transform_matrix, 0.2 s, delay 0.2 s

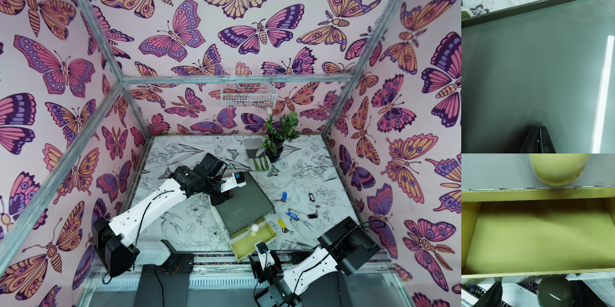R 21 -61 33, 73 36 -59, 44 -90 -1, 66. L 194 49 222, 13 -57 -81, -98 -21 0, 0. Camera -153 47 902, 64 0 -77, -1 -100 -1
right matrix: 0.529 0.440 0.726 0.021 0.253 -0.898 0.359 -0.061 0.810 -0.006 -0.586 0.033; gripper: 0.066
left matrix: 0.174 -0.977 0.126 0.194 -0.791 -0.215 -0.573 0.049 0.587 0.000 -0.810 0.222; gripper: 0.000

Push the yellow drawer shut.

right matrix: 0.315 0.455 0.833 0.061 0.149 -0.890 0.431 -0.036 0.938 -0.012 -0.348 0.046; gripper: 0.068
left matrix: 0.176 -0.977 0.121 0.193 -0.800 -0.214 -0.560 0.050 0.573 0.002 -0.820 0.218
